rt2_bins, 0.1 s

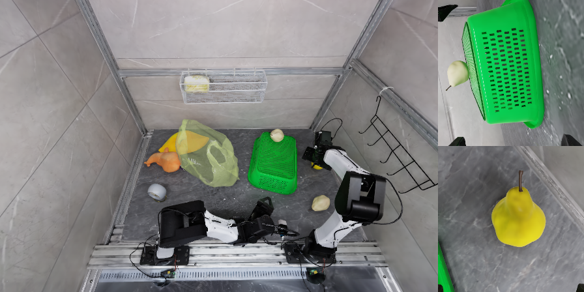R 406 -441 119, 40 -41 -82, -62 -78 10, 90. L 179 -132 105, 77 -52 -37, -30 22 -93, 67. Camera -123 76 883, 64 0 -77, -1 -100 0

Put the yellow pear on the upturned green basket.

0 127 127 124 127 129 129 9 128 128 128 128 128 128 69
